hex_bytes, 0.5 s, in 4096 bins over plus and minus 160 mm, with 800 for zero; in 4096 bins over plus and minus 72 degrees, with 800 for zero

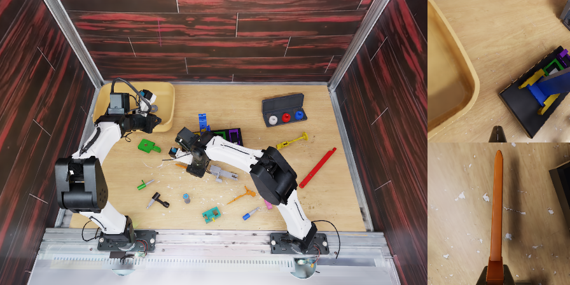R -77 933 400, -19 98 5, 35 2 94, 11. L -223 827 563, 55 67 50, 82 -30 -49, 0. Camera 981, -1 87 49, 100 1 0

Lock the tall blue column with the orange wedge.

7DB7CC7BB77C7F6A29FFF8097FB7F48038027FDFFF
